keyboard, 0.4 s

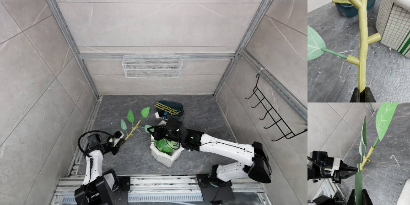R -16 630 345, -81 40 43, 59 60 54, 8. L -194 785 344, 65 50 58, 64 6 -77, 9. Camera 902, 1 76 65, 100 -1 0

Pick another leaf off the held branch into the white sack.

R> d20 f6 s1 i2 l5 x8 L> a12 r5 w8 i5 e1 j4 x9
